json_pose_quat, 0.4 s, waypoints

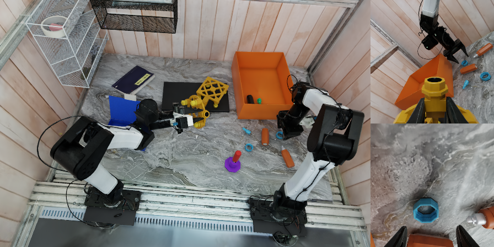R 320 -358 46, -4 1 -100, -98 -18 4, 57. L 266 7 218, 25 -97 2, -72 -20 -67, 22. Camera -186 33 894, 52 3 -85, 7 -100 1
{"right": {"position": [0.320, -0.358, 0.046], "rotation": [0.008, 0.769, -0.639, -0.021], "gripper": 0.057}, "left": {"position": [0.266, 0.007, 0.218], "rotation": [0.209, 0.362, -0.598, 0.684], "gripper": 0.022}}

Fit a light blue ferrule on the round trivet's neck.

{"right": {"position": [0.327, -0.362, 0.018], "rotation": [0.001, 0.768, -0.640, -0.012]}, "left": {"rotation": [0.205, 0.361, -0.598, 0.686], "gripper": 0.000}}
